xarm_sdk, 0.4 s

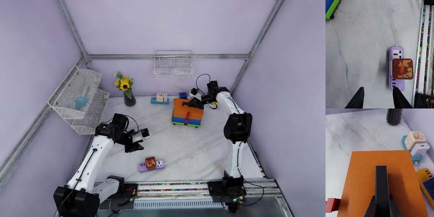R 483 -139 185, 16 82 -55, 98 -18 0, 16. L 187 172 195, 11 -58 -81, -98 -19 1, 40. Camera -128 63 874, 64 -1 -77, -2 -100 0
right.set_servo_cartesian([482.6, -138.8, 185.4, 179.5, -56.5, 79.8])
right.set_gripper_position(147)
left.set_servo_cartesian([186.7, 172.3, 194.6, 179.6, -36.2, -79.1])
left.set_gripper_position(369)

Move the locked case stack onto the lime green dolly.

right.set_servo_cartesian([484.5, -138.1, 184.0, 179.6, -56.5, 80.0])
right.set_gripper_position(599)
left.set_servo_cartesian([186.9, 172.6, 194.4, 179.7, -36.1, -79.1])
left.set_gripper_position(370)
